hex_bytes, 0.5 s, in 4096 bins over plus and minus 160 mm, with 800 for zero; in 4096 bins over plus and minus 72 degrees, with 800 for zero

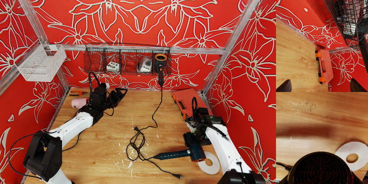R 311 735 309, 4 100 5, 99 -4 11, 73. L -80 622 557, 59 29 75, 48 -88 -3, 79. Camera 876, 1 73 68, 100 -2 0

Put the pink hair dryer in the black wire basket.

800800800800800800AA48D428A4DB991832980337
